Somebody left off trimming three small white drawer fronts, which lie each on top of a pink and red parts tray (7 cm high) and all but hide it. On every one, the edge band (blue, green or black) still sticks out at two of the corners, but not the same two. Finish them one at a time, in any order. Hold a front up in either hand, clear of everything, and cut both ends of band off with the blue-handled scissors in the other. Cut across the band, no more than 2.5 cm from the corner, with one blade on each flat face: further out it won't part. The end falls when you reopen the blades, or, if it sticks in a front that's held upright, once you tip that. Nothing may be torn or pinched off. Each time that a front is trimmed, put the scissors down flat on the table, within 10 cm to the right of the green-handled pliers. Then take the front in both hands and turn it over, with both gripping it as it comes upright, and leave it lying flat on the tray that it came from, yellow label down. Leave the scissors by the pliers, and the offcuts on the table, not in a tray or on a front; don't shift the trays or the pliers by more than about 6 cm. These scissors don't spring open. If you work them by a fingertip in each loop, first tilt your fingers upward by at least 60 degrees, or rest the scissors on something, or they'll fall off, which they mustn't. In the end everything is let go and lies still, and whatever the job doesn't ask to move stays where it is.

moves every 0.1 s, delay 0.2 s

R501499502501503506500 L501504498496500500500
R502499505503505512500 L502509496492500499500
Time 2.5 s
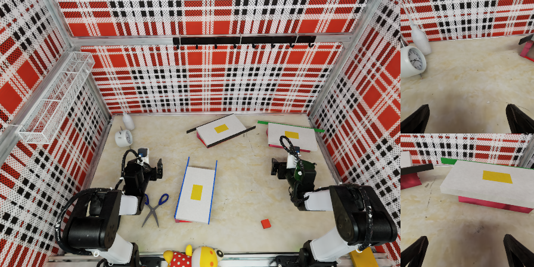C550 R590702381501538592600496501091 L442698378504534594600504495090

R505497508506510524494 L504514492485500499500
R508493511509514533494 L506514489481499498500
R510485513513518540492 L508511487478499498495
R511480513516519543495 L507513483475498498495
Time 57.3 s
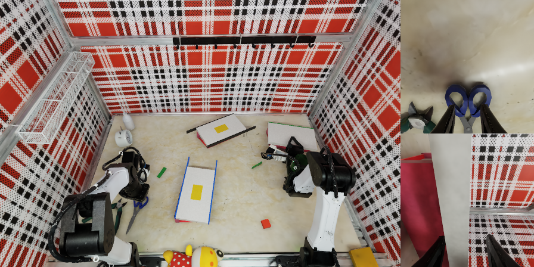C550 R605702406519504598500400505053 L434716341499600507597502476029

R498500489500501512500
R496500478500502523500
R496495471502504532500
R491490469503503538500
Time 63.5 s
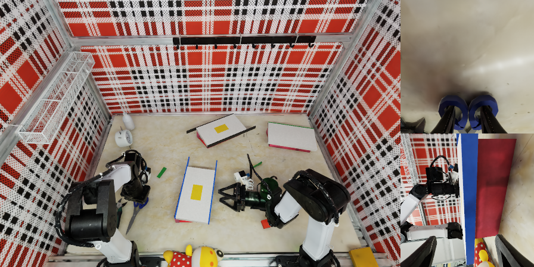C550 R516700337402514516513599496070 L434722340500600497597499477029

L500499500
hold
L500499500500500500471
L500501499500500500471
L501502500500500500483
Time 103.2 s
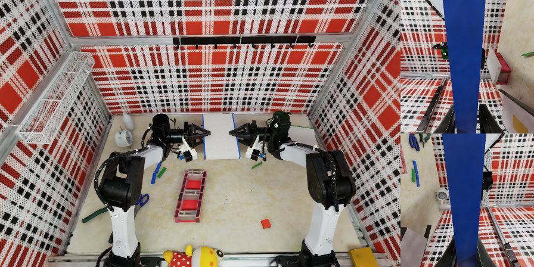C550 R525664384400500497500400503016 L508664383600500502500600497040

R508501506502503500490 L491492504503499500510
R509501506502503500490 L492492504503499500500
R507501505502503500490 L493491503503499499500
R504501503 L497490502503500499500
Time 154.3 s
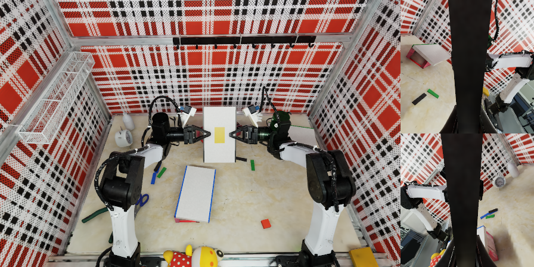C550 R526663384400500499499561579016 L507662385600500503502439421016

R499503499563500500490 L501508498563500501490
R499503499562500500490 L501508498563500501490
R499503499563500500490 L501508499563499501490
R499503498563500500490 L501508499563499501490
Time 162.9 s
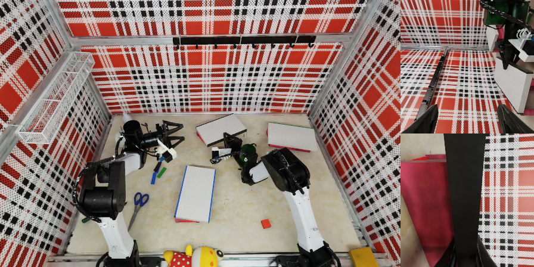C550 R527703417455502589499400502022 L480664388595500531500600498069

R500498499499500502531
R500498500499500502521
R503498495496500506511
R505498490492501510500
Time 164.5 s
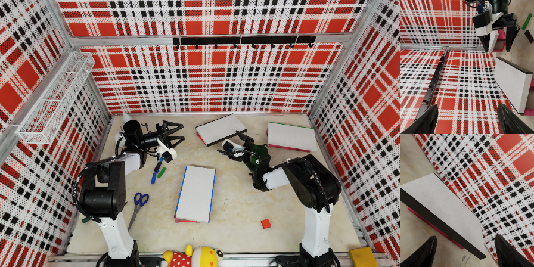C550 R533689402455509589556426536069 L480664388595500531500600498069

R503506497494501503500
R503504497495501502500
R503503497496500502500
R503502497497500501500
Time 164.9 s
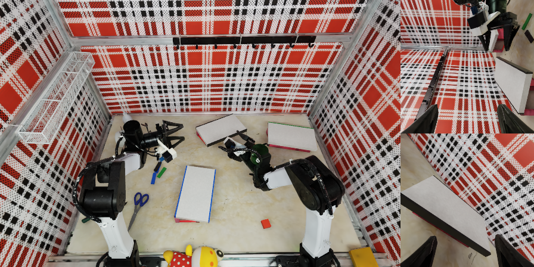C550 R533689401455511589561432540069 L480664388595500531500600498069

R502500498
R502499500
R502499500
hold
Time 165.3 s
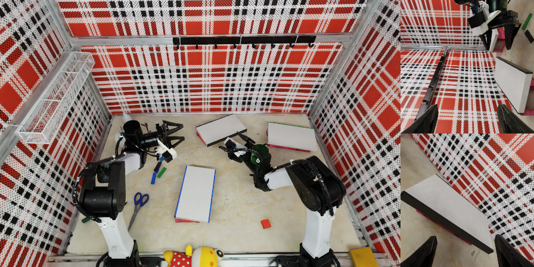C550 R533690400455513588562434542069 L480664388595500531500600498069

hold
hold
hold
hold
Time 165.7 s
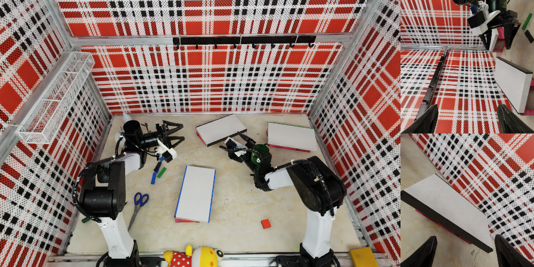C550 R534690400455514588562434542069 L480664388595500531500600498069

hold
hold
hold
hold
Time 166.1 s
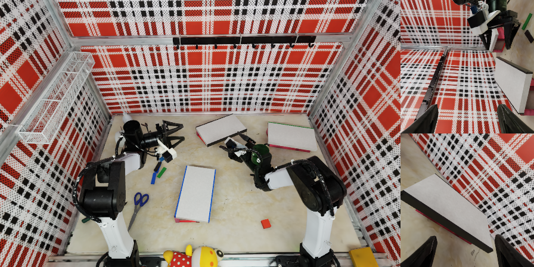C550 R534690400455514588562434542069 L480664388595500531500600498069

hold
hold
hold
hold
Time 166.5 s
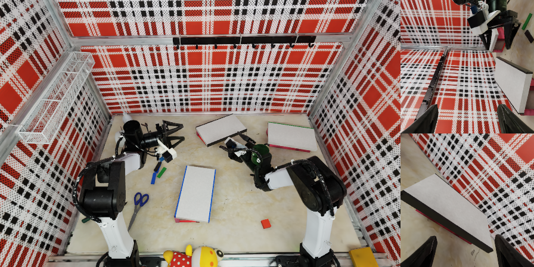C550 R534690400455514588562434542069 L480664388595500531500600498069

hold
hold
hold
hold
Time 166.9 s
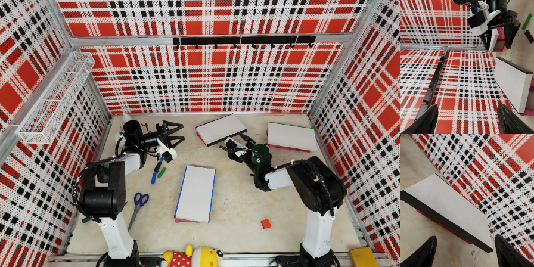C550 R534690400455514588562434542069 L480664388595500531500600498069

done
